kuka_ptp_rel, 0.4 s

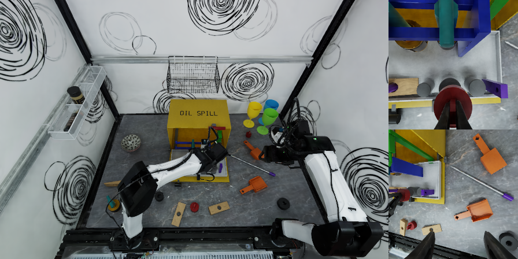R joints -3 72 76 -73 -17 3, 267 -266 239, 35 27 -90, 2 -96 -28, 63. L joints -54 106 82 -44 -20 -50, 301 -5 122, 48 -7 -88, -3 -100 6, 6. Camera -119 63 901, 64 -2 -77, -1 -100 1

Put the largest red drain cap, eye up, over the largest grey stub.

R: PTP_REL {A1 -3.40, A2 -2.94, A3 -2.79, A4 0.58, A5 0.59, A6 -10.97}
R: GRIP(63.7)
L: PTP_REL {A1 0.08, A2 0.03, A3 -0.07, A4 -0.32, A5 0.27, A6 0.19}
L: GRIP(0.0)
